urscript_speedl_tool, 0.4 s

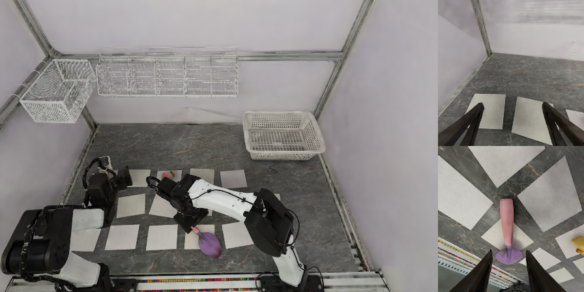R -85 808 303, 1 100 -1, 68 0 73, 50. L -413 779 501, -22 32 92, 97 1 23, 92. Camera 883, 1 78 63, 100 -1 0

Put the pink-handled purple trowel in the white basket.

speedl(in_tool([-0.019, -0.005, 0.080, -0.01, -0.01, 0.01]), a=5) # right
rq_move(117) # right
speedl(in_tool([0.000, 0.000, 0.000, 0.00, 0.00, 0.00]), a=5) # left
rq_move(0) # left
